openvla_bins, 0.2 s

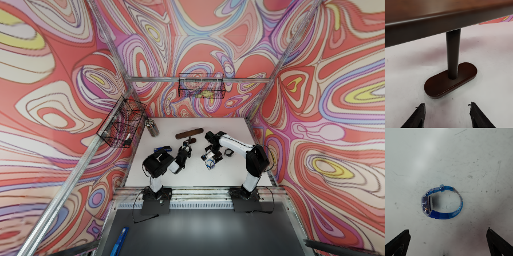R 155 234 846, -9 74 66, -55 -59 59, 93. L -49 162 936, 17 -53 83, 98 16 -10, 51. Camera 896, 0 -62 -78

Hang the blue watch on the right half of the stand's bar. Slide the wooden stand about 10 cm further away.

128 128 128 128 128 128 255 128 127 128 128 128 127 142
